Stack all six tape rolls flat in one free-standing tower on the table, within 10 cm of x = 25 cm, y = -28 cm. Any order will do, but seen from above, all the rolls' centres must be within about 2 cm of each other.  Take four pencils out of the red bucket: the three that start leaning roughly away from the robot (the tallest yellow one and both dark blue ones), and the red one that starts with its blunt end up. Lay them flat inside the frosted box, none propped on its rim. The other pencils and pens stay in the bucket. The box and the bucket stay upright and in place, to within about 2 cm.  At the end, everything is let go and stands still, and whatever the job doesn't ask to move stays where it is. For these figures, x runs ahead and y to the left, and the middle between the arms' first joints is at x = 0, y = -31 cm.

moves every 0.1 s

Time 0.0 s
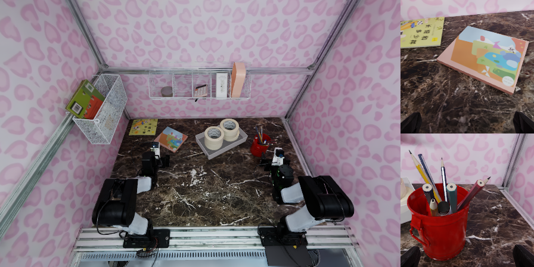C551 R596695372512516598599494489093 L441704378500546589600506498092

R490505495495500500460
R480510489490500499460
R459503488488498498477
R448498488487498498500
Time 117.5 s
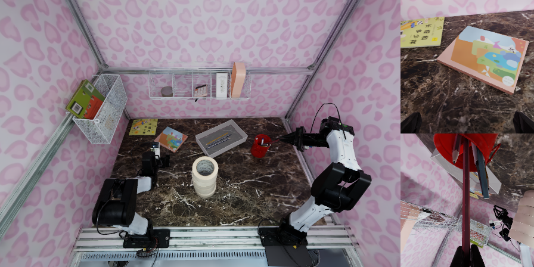C551 R596663372427552545474539412007 L441704378500546589600506498092

R477441477503506492500
R480458482502504496500
R488471488502503499500
R497482493502503501500
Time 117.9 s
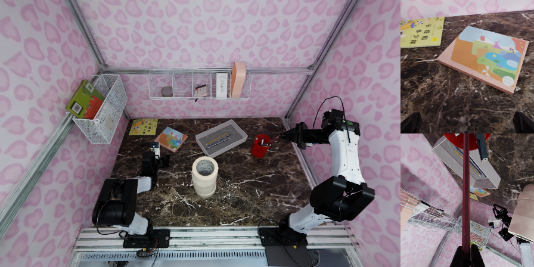C551 R590652367432558546475541412007 L441704378500546589600506498092

R499487495502502501500
R499486495503502501500
R499485495504501501500
R498485495504500501500
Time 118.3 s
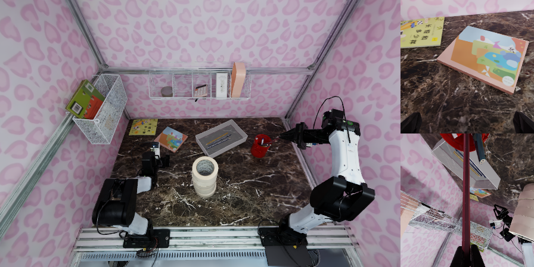C551 R591652367433558546474540412007 L441704378500546589600506498092

R498486496504500501500
R498489497504500501500
R498493499503500501500
R499497500
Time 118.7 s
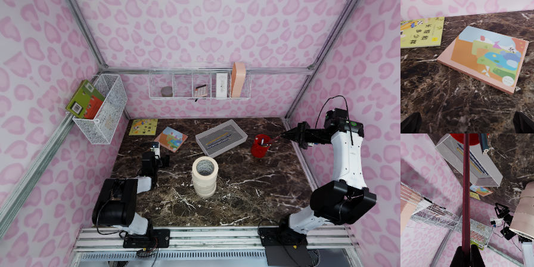C551 R590648366433557549473543414007 L441704378500546589600506498092

hold
R500502502
R500503502
R500503502
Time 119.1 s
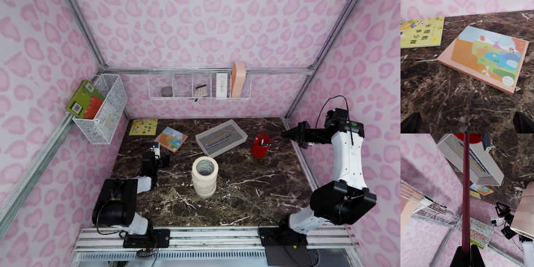C551 R590648366433556549473544414007 L441704378500546589600506498092

R500503501
R500503500
R500503500
R500502500
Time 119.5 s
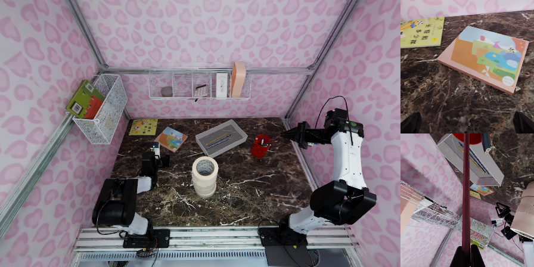C551 R590648366433556549473543414007 L441704378500546589600506498092

hold
hold
R491496509500499497500
R482491518501498493500
R463487533505496485500
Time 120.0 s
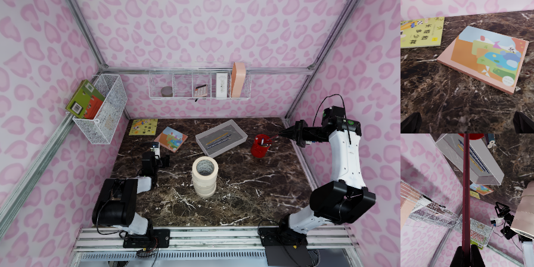C551 R586646368433557548476545414007 L441704378500546589600506498092

R451486545508495478500
R442500548510497473500
R440513550511499470500
R442529545511503468500
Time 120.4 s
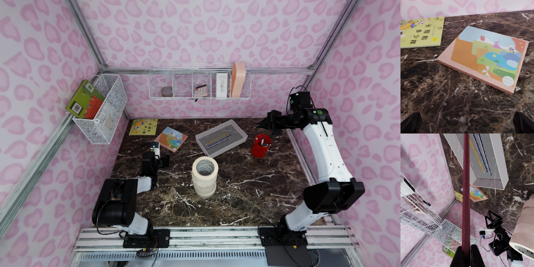C551 R564645377439566544498554416007 L441704378500546589600506498092

R444535546512506468500
R448541545513509468500
R451546545513511468500
R456553546513512468500
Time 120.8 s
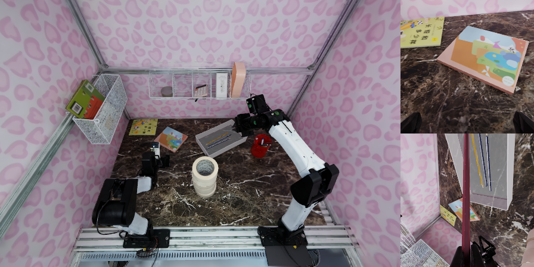C551 R538662386461579547521557421007 L441704378500546589600506498092

R459555547515512468500
R465553551518512468500
R469551553520512468500
R478552556522511468500
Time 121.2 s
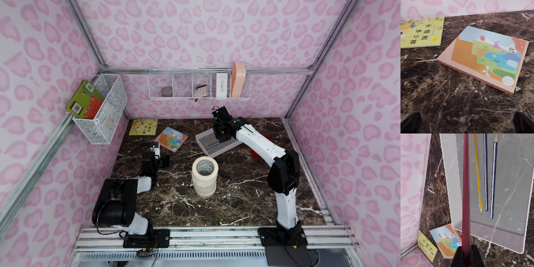C551 R521684396487583555536555425007 L441704378500546589600506498092

R485556557522510467500
R498552550521508470500
R506545545520506473500
R511530530516504480500
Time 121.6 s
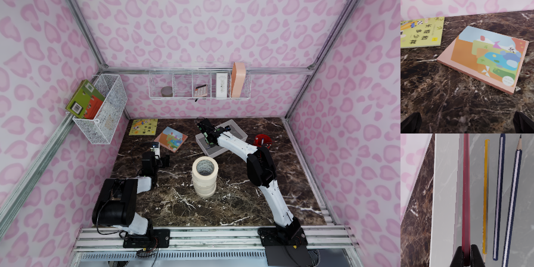C551 R518706408509575565548554430007 L441704378500546589600506498092

R510520521513503486500
R508517512509502490500
R506518508506502492500
R506520505504502492500
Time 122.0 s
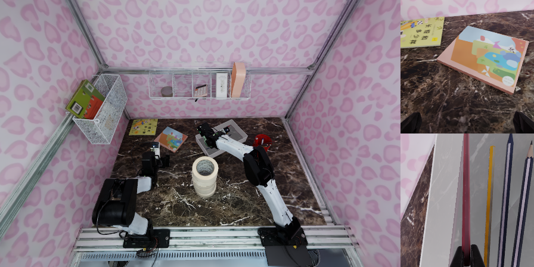C551 R519710411513571569550556434007 L441704378500546589600506498092

R507521502502502492500
R507516502502502493500
R506511502502502493500
R506507502503502493514
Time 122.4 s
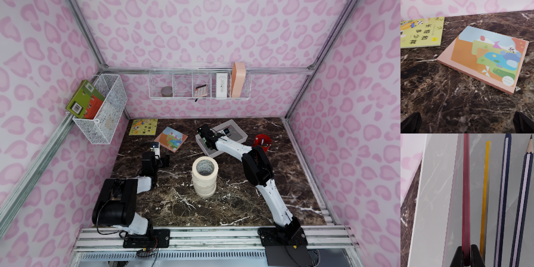C551 R519713411514571569551555434009 L441704378500546589600506498092

R506507502502502493510
R506507502502502493506
R506507502502502493500
R505506501502502494500
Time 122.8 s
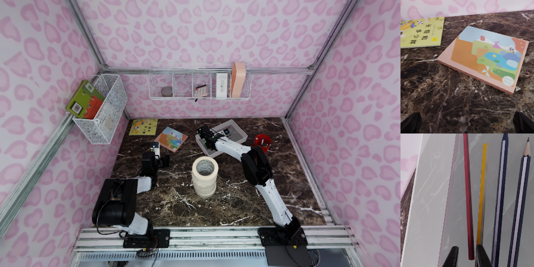C551 R520715411516570569552554434017 L441704378500546589600506498092

R502501501502501496500
R500497501
R499496501
R500498501
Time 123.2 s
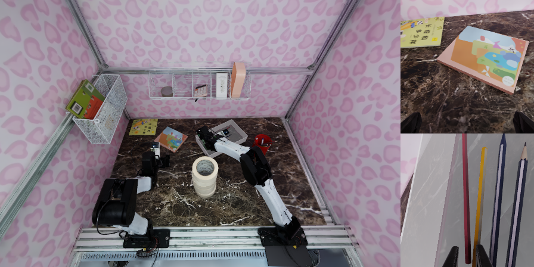C551 R520716411520568570553553434017 L441704378500546589600506498092

hold
hold
hold
hold
R501487496498500500500
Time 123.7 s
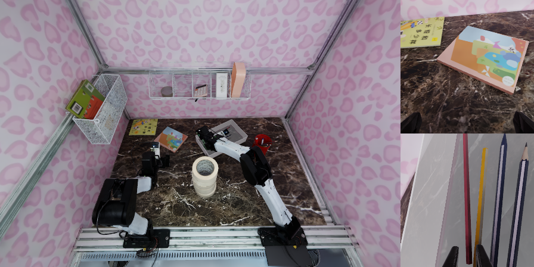C551 R520715411520568571553553434017 L441704378500546589600506498092

R502476492497500499500
R500462491
R498451491500500501500
R501439486502500503500
